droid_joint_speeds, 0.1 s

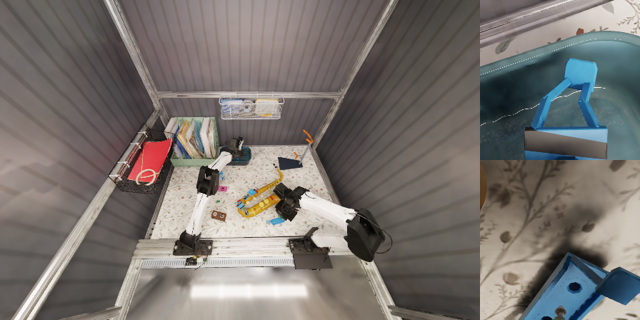R joints 35 73 42 -58 -6 84, 139 -178 63, -6 10 -99, -73 -68 -3, 12. L joints -22 147 129 -26 0 1, 615 52 80, 66 -26 -71, -38 -93 -1, 31. Camera -125 54 897, 63 0 -77, -1 -100 -1

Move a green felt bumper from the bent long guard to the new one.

[0.00, 0.00, -0.02, 0.00, 0.00, 0.00, 1.00, 0.00, 0.00, 0.00, 0.00, 0.00, 0.00, 1.00]
